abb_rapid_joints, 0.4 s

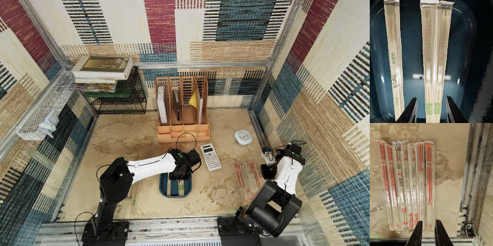R joints -43 77 56 -60 -7 -43, 197 -460 109, 19 -1 -98, 1 -100 1, 18. L joints -60 118 91 -58 -9 -62, 229 -34 51, 14 2 -99, 4 -100 -2, 36. Camera -112 -59 915, 63 -1 -77, -3 -100 -1
T_ROB_R: MoveAbsJ [-43.1,77.4,56.2,-59.9,-7.5,-43.2], vmax, fine, tool0;
T_ROB_R: g_MoveTo 18.4;
T_ROB_L: MoveAbsJ [-60.0,118.5,90.8,-58.2,-8.8,-61.6], vmax, fine, tool0;
T_ROB_L: g_MoveTo 36.2;

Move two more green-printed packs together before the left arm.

T_ROB_R: MoveAbsJ [-32.7,76.8,59.9,-65.2,-5.7,-32.9], vmax, fine, tool0;
T_ROB_R: g_MoveTo 17.9;
T_ROB_L: MoveAbsJ [-60.3,119.7,88.0,-53.2,-10.0,-62.4], vmax, fine, tool0;
T_ROB_L: g_MoveTo 35.5;
